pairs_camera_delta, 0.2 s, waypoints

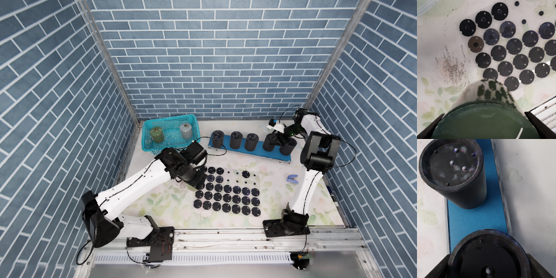R 371 -2 984, -56 34 76, 37 -71 60, 70. L -65 169 741, 16 40 90, 85 41 -33, 78. Camera 883, -1 -63 -78

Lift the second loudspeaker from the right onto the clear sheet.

R: position x=-3 y=-16 z=-25 rotation rx=+0.0 ry=-0.1 rz=+0.0 grip=-13 | L: position x=+0 y=+0 z=+0 rotation rx=+0.1 ry=-0.2 rz=-0.3 grip=-11
